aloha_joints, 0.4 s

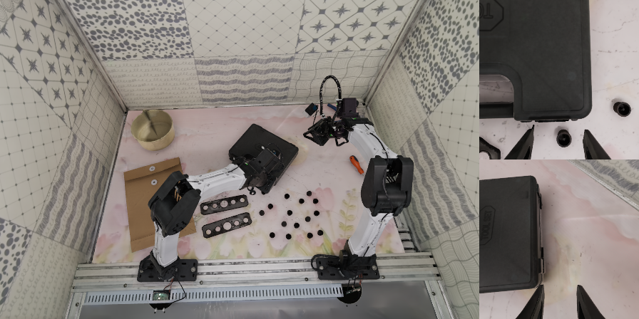R joints 0 109 86 -33 -32 -39, 476 -218 134, 45 52 -72, 74 -67 -2, 32. L joints -51 111 78 -29 -5 -12, 304 -43 67, 35 -31 -88, -61 -79 4, 48. Camera -139 38 977, 51 2 -86, -1 -100 -2
[-0.886, 1.932, 1.358, -0.511, -0.094, -0.205, 0.51, 0.003, 1.910, 1.498, -0.584, -0.555, -0.679, 0.34]

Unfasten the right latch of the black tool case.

[-0.884, 1.993, 1.386, -0.535, -0.120, -0.202, 0.51, 0.003, 1.910, 1.498, -0.584, -0.555, -0.679, 0.35]
